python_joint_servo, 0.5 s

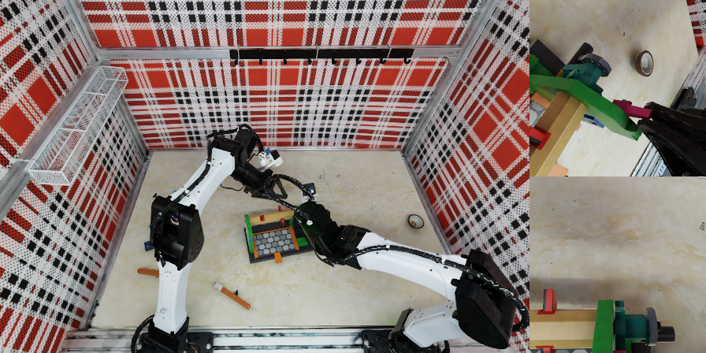R joints 50 84 53 -10 32 24, 324 -58 176, 82 15 -55, 19 -98 1, 7. L joints -22 121 115 -73 49 0, 362 19 206, -16 -74 -65, -41 -55 73, 42. Camera -121 64 886, 64 -1 -77, -1 -100 0
right.servo_j([0.881, 1.468, 0.933, -0.180, 0.551, 0.411])
right.gripper.move(0.007)
left.servo_j([-0.383, 2.113, 2.014, -1.268, 0.856, 0.008])
left.gripper.move(0.042)

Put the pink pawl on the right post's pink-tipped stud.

right.servo_j([0.764, 1.687, 1.403, -0.782, 0.292, 0.473])
right.gripper.move(0.000)
left.gripper.move(0.043)
